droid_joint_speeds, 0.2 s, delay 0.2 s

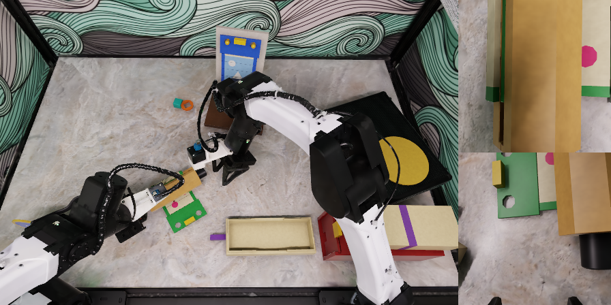R joints 35 135 112 -77 -33 -84, 292 6 63, -43 35 -83, 85 48 -23, 43. L joints -27 61 20 -16 -2 35, 219 197 39, 49 -22 -84, -79 -52 -33, 24. Camera 11 -5 708, 47 -1 -88, 0 -100 1

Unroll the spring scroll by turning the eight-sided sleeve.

[0.01, -0.48, -0.88, 0.94, 0.05, -0.02, 0.54, 0.49, 0.57, 0.45, -0.50, 0.59, 0.29, 1.00]
